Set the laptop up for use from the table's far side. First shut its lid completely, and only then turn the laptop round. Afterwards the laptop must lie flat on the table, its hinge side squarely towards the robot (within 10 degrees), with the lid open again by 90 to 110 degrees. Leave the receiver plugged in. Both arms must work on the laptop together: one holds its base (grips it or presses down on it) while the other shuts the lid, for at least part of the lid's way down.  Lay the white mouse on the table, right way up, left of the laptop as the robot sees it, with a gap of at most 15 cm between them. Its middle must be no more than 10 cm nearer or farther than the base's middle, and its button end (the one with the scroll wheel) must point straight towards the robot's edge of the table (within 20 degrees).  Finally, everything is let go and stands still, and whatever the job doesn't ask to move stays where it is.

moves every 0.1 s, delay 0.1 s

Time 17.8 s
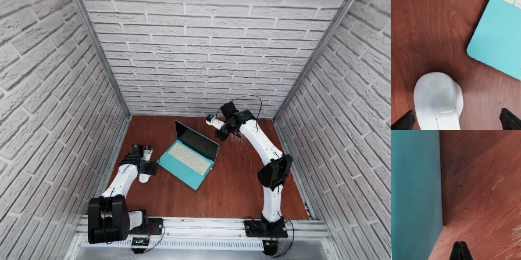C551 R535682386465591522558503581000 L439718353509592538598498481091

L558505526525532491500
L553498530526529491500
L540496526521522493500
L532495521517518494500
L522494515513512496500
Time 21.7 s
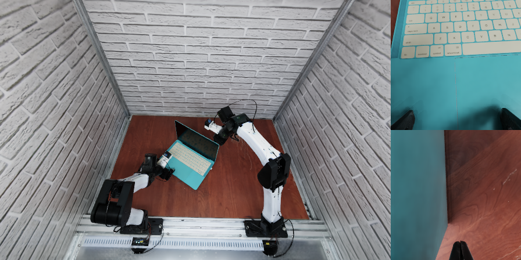C551 R533688381469594516557505582000 L464726362542571557580501441091

R470479462506502504500 L496521483494499503500
R470487462504503503500 L496521483492499503500
R470495461502503502500 L495521483491499503500
R471500462501503501500 L495521483491499503500
R471503464501504501500 L495521483491499503500
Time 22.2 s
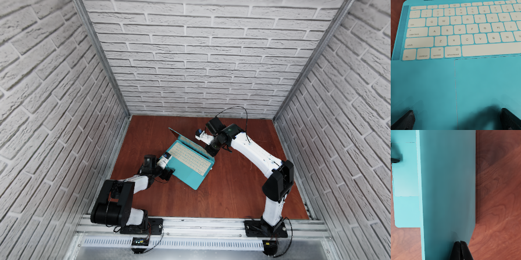C551 R522689365471594517556502583000 L464726362543568560580502440091

R474506468501504501500 L492503483490499503500
R476507471501504501500 L488485484490499503500
R477512472500503501500 L480483472491499503500
R476517471499503500500 L474481468495499502500
R475528470498503498500 L479489473493495500500
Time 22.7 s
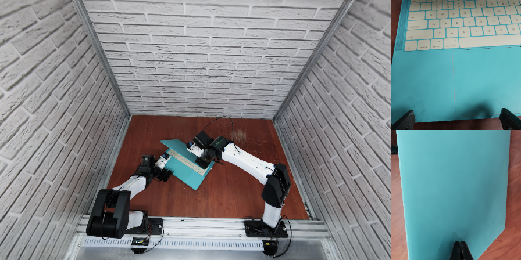C551 R512697352476596515557501582000 L461722358541572557581501441091

R474538469496503497500 L489499476489492498500
R478550474494503495500 L497505482486489496500
R482557478493503493500 L497501488487485495500
R487550485494503494500 L495496494489482495500
R491541490495503495500 L493491498491480496500
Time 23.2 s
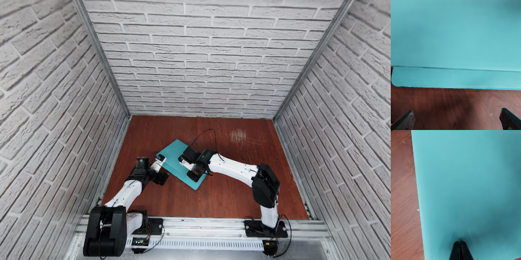C551 R504714341483598509557503582000 L457722351538577552586492449091

R494526494497503497500 L492488501492479496500
R495517495498502497500 L492487502492479496500
R496508496 L492489503494483498500
R497503497 L493492503496488499500
R497499498 L493493503499492500500
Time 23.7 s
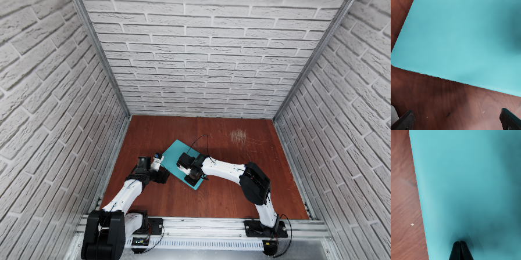C551 R503724339488599505558503581000 L456721349533580550593483466091

R497497499 L494493504500494501500
R497497499 L495492505501495501500
R497497499 L495492505501496501500
R497498499 L496492505502497501500
R499499498 L497494504
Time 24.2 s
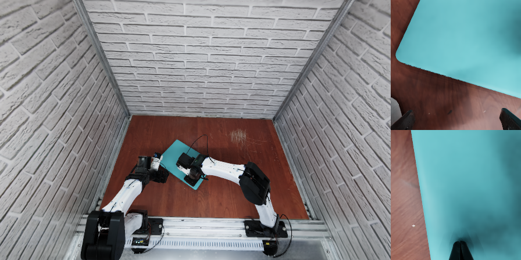C551 R502724339488599505559503581000 L455720350530581550594483471091

L498497502
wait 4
R501503500
R500506500
R501508500
R501510500
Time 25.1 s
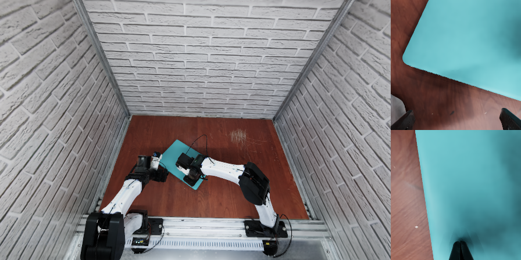C551 R501724338488599505559503581000 L455719350529581551595484472091

R501511500
R502513500
R502514499
R502514499
R500500500
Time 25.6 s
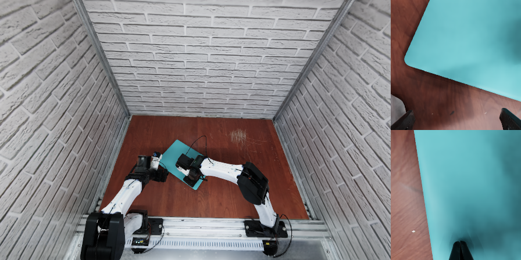C551 R501726338488599505559503581000 L455719350529581551595484472091

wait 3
R501491504500500500540 L501499503497494498500
R504483507500500501540 L501499507494488496500
R512473517499500501540 L502499512488477493500
R520467524497499501540 L501503514482469492500
R530473535493499501540 L500506513478463490500
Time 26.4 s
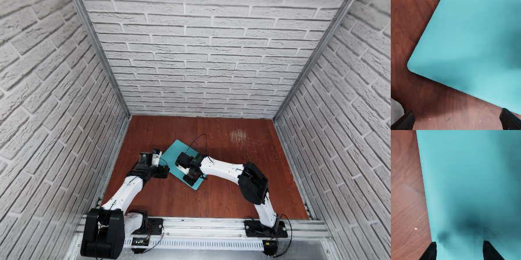C551 R502723341488599505559503581056 L456717354527582551596478484091

R535482539490498502527 L498508512476460490500
R537495536487497501511 L496511510475458490500
R537506532484495501500 L497514508474458490500
R535511528483493501500 L497516506474458490500
R534509527482493502500 L497518505474458490500
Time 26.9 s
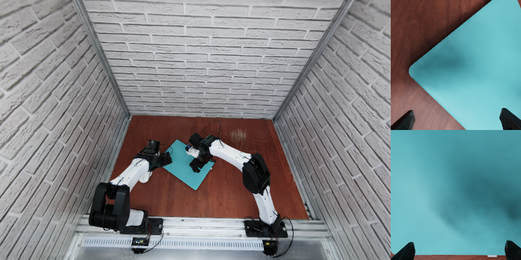C551 R514718360487599496562511578091 L457717363519590540588466533091

R530505523484493502500 L498518501476462492500
R526502518486493503500 L498518499478466493500
R520501506487494502500 L497516494481473496500
R515500499489495502500 L497514492484480497500
R509499493491496502500 L497512489488487499500
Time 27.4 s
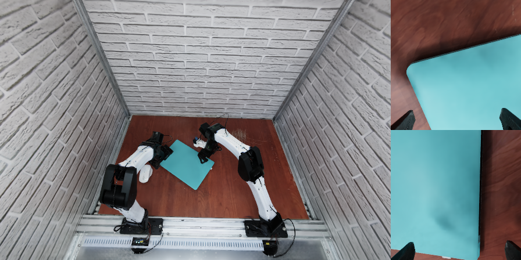C551 R524722373486598483560522577091 L458720368517595528564468570091

R506498491493496502500 L497511488490492500500
R504498492494497502500 L497511488492495501500
R503498494495498502500 L497511489493497501500
R503499495496499502500 L497511490494498501500
R503499495496499502500 L497511490494498502500
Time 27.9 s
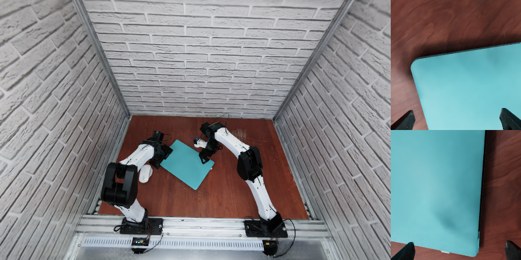C551 R525721372487597479558525578091 L458720367516595525557470576091

R503500496497499502500 L497510490494499502500
R502500497 L497507492496499501500
R501500498 L498504495
R501501497 L498502497
R501501498 L499502497
